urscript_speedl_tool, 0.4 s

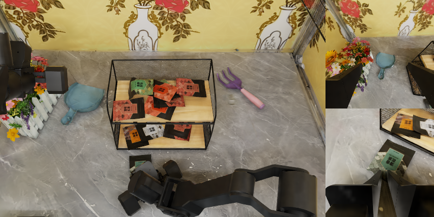R -56 797 298, -42 71 57, 80 -1 60, 11. L -310 513 463, -2 64 77, 100 2 0, 86. Camera 812, 1 82 58, 100 -1 0

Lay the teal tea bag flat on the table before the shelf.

speedl(in_tool([0.043, -0.114, 0.042, 0.08, -0.14, -0.08]), a=5) # right
rq_move(221) # right
speedl(in_tool([0.000, 0.000, 0.000, 0.00, 0.00, 0.00]), a=5) # left
rq_move(1) # left
